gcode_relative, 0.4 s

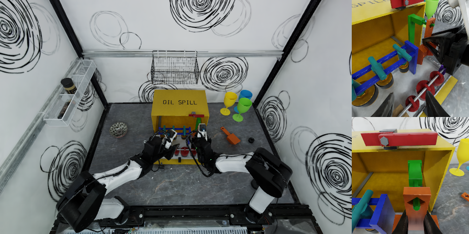R 385 -83 148, 97 -1 -26, -1 -100 0, 22. L 310 58 164, 67 -61 -42, -67 -74 -1, 43. Camera -119 63 901, 64 -2 -77, -1 -100 1

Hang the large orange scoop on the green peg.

T1 G91 G1 X6.1 Y-0.8 Z-0.6 A0.0 B0.0 C0.0 S9.6
T2 G91 G1 X0.0 Y0.0 Z0.0 A0.0 B0.0 C0.0 S42.6
